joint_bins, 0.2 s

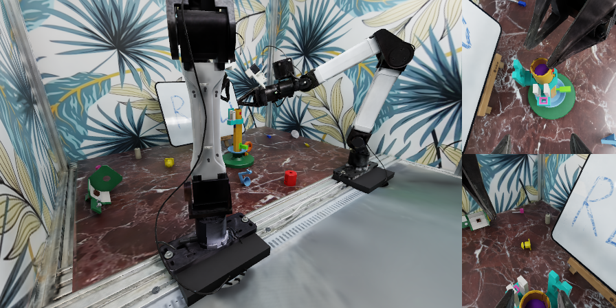R joints 32 77 47 14 -22 -7, 332 -24 249, 55 79 -27, 82 -57 0, 34. L joints -23 86 86 -54 31 48, 313 74 276, 24 -67 -70, -97 -19 -15, 46. Camera -301 462 349, 77 -53 -36, -57 -82 0

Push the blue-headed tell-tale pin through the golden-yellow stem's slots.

126 122 126 125 126 127 93 128 128 128 128 128 128 125
